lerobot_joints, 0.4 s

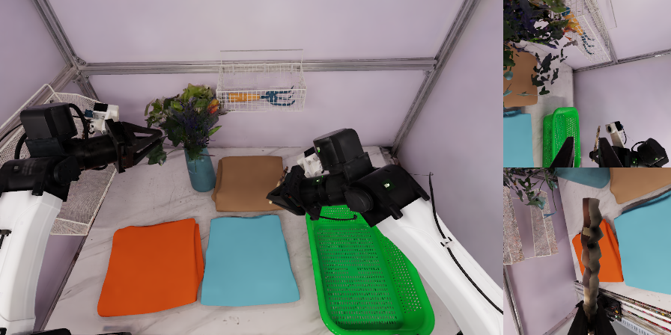R joints 30 82 96 -58 -27 60, 277 -49 336, 31 71 -63, -16 -62 -77, 5. L joints 6 81 98 -41 53 -53, 371 210 424, 63 -73 -26, -5 -37 93, 21. Camera -51 -23 807, 66 4 -75, 2 -100 -3
{"right_j1.pos": 30.4, "right_j2.pos": 81.9, "right_j3.pos": 95.8, "right_j4.pos": -58.5, "right_j5.pos": -26.9, "right_j6.pos": 60.0, "right_grip.pos": 5, "left_j1.pos": 5.7, "left_j2.pos": 80.6, "left_j3.pos": 97.6, "left_j4.pos": -41.3, "left_j5.pos": 53.0, "left_j6.pos": -53.3, "left_grip.pos": 23}

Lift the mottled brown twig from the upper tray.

{"right_j1.pos": 23.5, "right_j2.pos": 78.5, "right_j3.pos": 90.2, "right_j4.pos": -71.7, "right_j5.pos": -27.0, "right_j6.pos": 44.2, "right_grip.pos": 0, "left_j1.pos": 11.4, "left_j2.pos": 84.2, "left_j3.pos": 107.0, "left_j4.pos": -52.5, "left_j5.pos": 47.3, "left_j6.pos": -40.6, "left_grip.pos": 22}
